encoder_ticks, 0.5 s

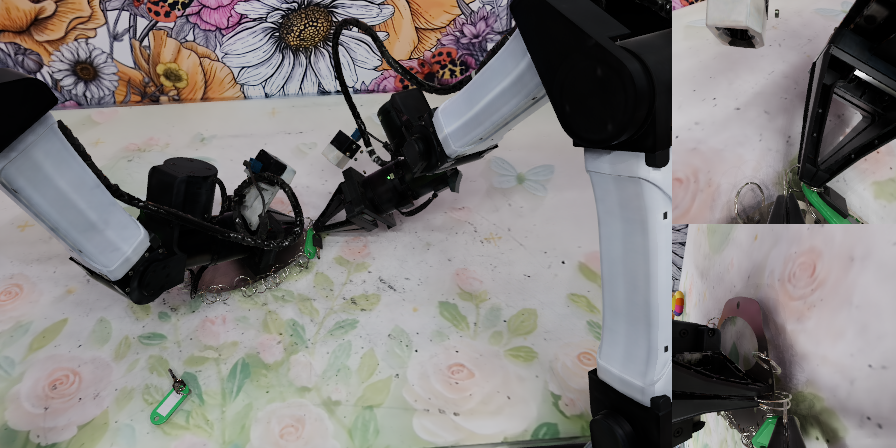R joints 19 120 64 -7 -51 11, 352 -39 24, 1 83 -56, 39 -52 -76, 1. L joints -35 117 39 53 18 8, 349 1 28, 53 -74 -41, -81 -59 0, 2. Camera -137 -39 512, 71 -3 -71, -6 -100 -2
2269,3411,2776,1968,1467,2172,1,1655,3378,2489,2652,2258,2134,2

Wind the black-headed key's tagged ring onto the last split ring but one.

2271,3415,2777,1964,1485,2171,0,1654,3394,2490,2661,2260,2133,0
